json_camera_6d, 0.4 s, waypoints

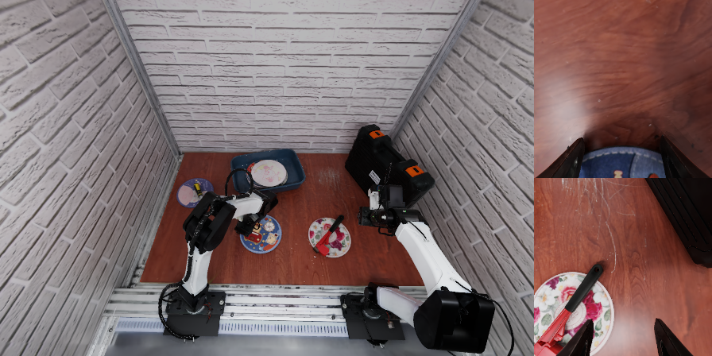R 387 150 831, 5 16 99, 99 10 -7, 55. L -111 207 951, -44 43 79, 34 -73 59, 70. Camera 886, 1 -63 -78
{"right": {"position": [0.387, 0.150, 0.831], "rotation": [0.105, -0.983, 0.150, 0.993, 0.096, -0.070], "gripper": 0.055}, "left": {"position": [-0.111, 0.207, 0.951], "rotation": [-0.828, -0.533, -0.175, 0.345, -0.730, 0.591], "gripper": 0.070}}

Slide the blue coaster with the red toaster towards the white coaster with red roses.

{"right": {"position": [0.386, 0.155, 0.842], "rotation": [0.087, -0.985, 0.150, 0.995, 0.078, -0.062], "gripper": 0.055}, "left": {"position": [-0.045, 0.216, 0.945], "rotation": [-0.825, -0.559, -0.085, 0.420, -0.706, 0.570], "gripper": 0.070}}
